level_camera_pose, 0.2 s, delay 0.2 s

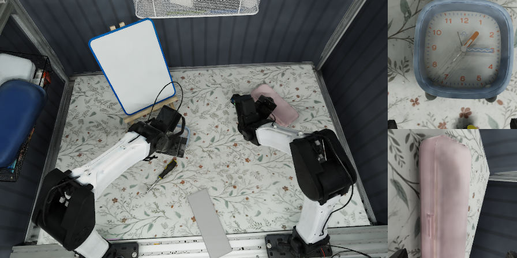R 258 763 474, 53 47 70, 37 -88 31, 78. L -103 760 319, 8 95 31, 97 0 -23, 89. Camera 836, -2 89 45, 100 2 0
R564691369553547570537412531078 L474690330508595531597500477089

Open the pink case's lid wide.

R570695375556547568538412529077 L477695333509595531596500472089
